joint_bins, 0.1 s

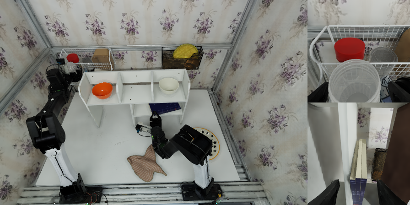R joints 44 111 37 70 41 -89, 387 -75 138, 100 6 -4, 4 3 100, 59. L joints 14 120 102 14 15 1, 624 423 324, 100 0 -5, 0 -100 0, 89. Camera -144 -63 876, 66 -1 -75, -2 -100 -1

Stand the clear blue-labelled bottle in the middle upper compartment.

128 129 128 128 129 128 170 128 128 128 128 128 128 255
